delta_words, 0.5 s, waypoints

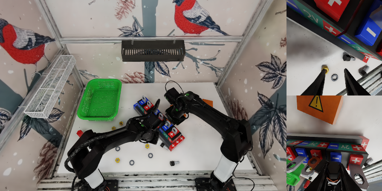R 163 744 425, -12 98 12, 59 17 -79, 26. L 56 807 346, 31 92 23, 90 -20 -39, 42. Camera 887, 0 77 64, 100 0 0

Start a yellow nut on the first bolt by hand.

R left 2 down 1 near 1 tipnear 1 tipleft 1 close 26 L left 29 down 20 near 21 tipnear 14 ccw 15 tipleft 13
